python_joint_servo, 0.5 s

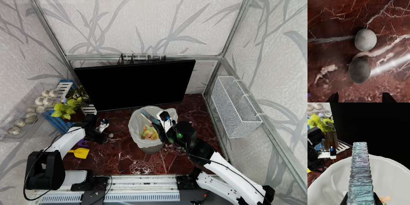R joints 47 46 50 -18 0 0, 212 -78 341, 67 71 -23, 73 -69 0, 23. L joints -1 78 46 -47 6 22, 254 283 74, 20 -10 -97, -41 -91 1, 52. Camera -122 -65 894, 65 -1 -76, -1 -100 0
right.servo_j([0.821, 0.798, 0.879, -0.320, -0.006, 0.002])
right.gripper.move(0.023)
left.servo_j([-0.023, 1.363, 0.806, -0.816, 0.098, 0.383])
left.gripper.move(0.052)

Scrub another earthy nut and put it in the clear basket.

right.gripper.move(0.000)
left.servo_j([-0.057, 1.543, 0.727, -0.582, 0.068, 0.349])
left.gripper.move(0.053)
